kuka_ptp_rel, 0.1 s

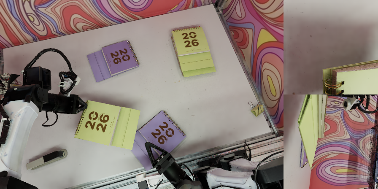R joints 91 85 13 63 62 -86, 146 -25 141, 88 46 -7, 2 10 99, 57. L joints -7 108 86 -65 28 14, 352 181 110, -1 -49 -87, -35 -82 46, 15. Camera 142 4 790, 28 -7 -96, -25 -97 0

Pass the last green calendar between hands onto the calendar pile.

R: GRIP(56.9)
L: PTP_REL {A1 -0.41, A2 -0.20, A3 -0.12, A4 0.68, A5 -0.08, A6 -1.37}
L: GRIP(0.0)
